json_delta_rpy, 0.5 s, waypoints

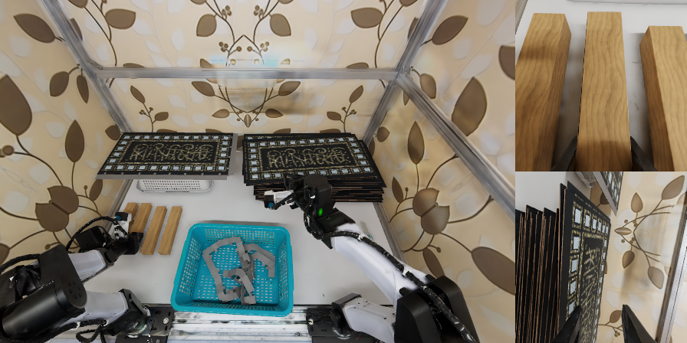R 380 -152 223, 87 35 -35, 33 13 94, 35. L 266 415 18, 70 -1 -72, 0 -100 1, 36. Camera -56 -58 798, 64 1 -77, 1 -100 -1

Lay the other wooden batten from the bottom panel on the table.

{"right": {"rotation": {"roll": 0.0, "pitch": 0.1, "yaw": -0.1}, "grip": 0.37}, "left": {"position": {"x": 1.0, "y": 0.8, "z": 2.8}, "rotation": {"roll": 0.4, "pitch": -0.5, "yaw": 0.0}, "grip": 0.25}}
